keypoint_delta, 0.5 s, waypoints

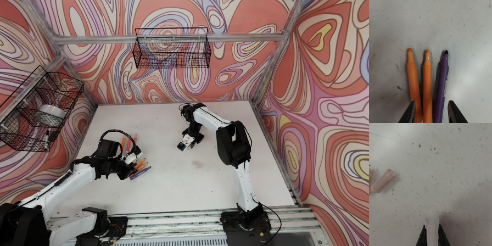R 30 742 441, -11 98 -19, -79 2 61, 13. L -257 733 312, 37 88 31, 67 -2 -74, 35. Camera 792, -1 78 63, 100 1 0

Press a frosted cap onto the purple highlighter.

R505472496478502515503501503 L501500500502499498496499505
